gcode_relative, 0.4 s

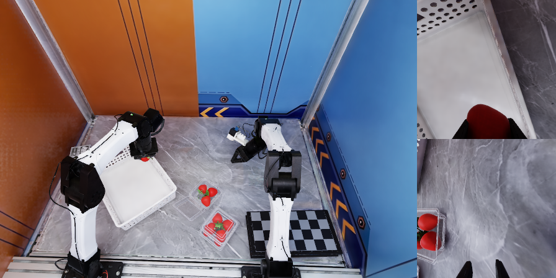R 438 -196 80, -6 63 -77, 72 -51 -47, 23. L 404 179 140, 16 18 -97, 33 -94 -12, 35. Camera -141 -108 920, 64 3 -77, 3 -100 -1

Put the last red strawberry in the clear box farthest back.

T1 G91 G1 X0.0 Y0.0 Z0.0 A0.0 B0.0 C0.0 S22.0
T2 G91 G1 X-21.1 Y-40.7 Z0.7 A-1.5 B0.4 C-1.9 S27.7
